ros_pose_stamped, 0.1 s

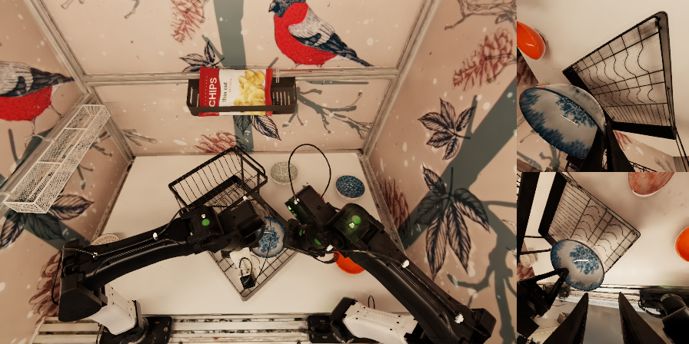R 169 -153 262, 30 29 -91, -16 -92 -35, 40. L 191 -32 208, 32 -27 -91, -16 93 -34, 4. Camera -107 -75 882, 64 1 -77, 0 -100 -2
right_pose: {position: {x: 0.1689, y: -0.1529, z: 0.2617}, orientation: {x: -0.971, y: 0.107, z: -0.137, w: 0.165}}
right_gripper: {position: 0.0397}
left_pose: {position: {x: 0.1906, y: -0.0324, z: 0.2084}, orientation: {x: -0.107, y: 0.971, z: -0.157, w: 0.147}}
left_gripper: {position: 0.0044}

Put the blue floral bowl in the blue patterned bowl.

right_pose: {position: {x: 0.1688, y: -0.1529, z: 0.2616}, orientation: {x: -0.971, y: 0.106, z: -0.137, w: 0.165}}
right_gripper: {position: 0.0395}
left_pose: {position: {x: 0.1901, y: -0.0320, z: 0.2105}, orientation: {x: -0.109, y: 0.970, z: -0.160, w: 0.147}}
left_gripper: {position: 0.0000}
